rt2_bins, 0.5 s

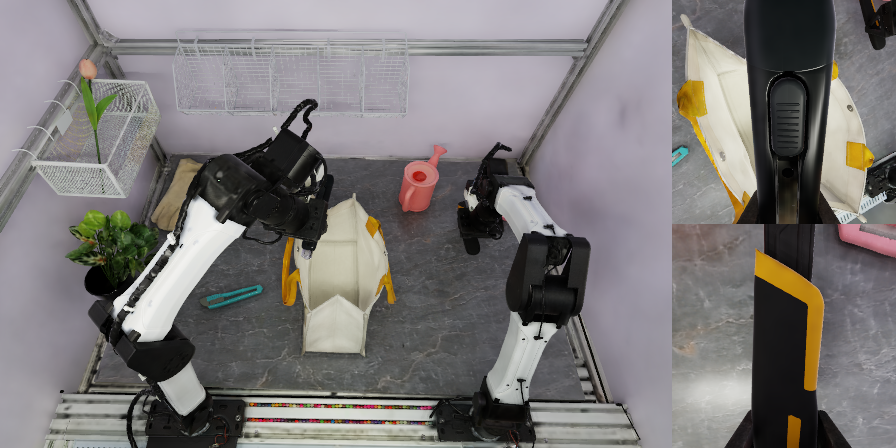R 433 -332 73, 19 0 -98, 1 -100 0, 35. L 278 50 334, 33 -36 -87, -34 -91 25, 27. Camera -106 6 921, 55 1 -83, 2 -100 0

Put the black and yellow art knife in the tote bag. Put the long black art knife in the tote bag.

0 128 128 127 127 129 128 255 129 102 81 150 151 128 255
